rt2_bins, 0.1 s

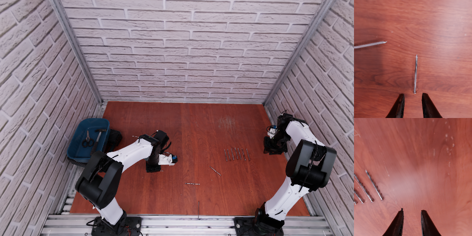R 327 -432 76, -1 1 -100, -27 -96 0, 22. L 250 166 44, 2 2 -100, -99 -13 -3, 23. Camera -106 74 887, 63 -2 -78, 0 -100 3

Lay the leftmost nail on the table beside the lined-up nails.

0 128 128 128 128 128 128 192 128 128 128 128 128 128 192
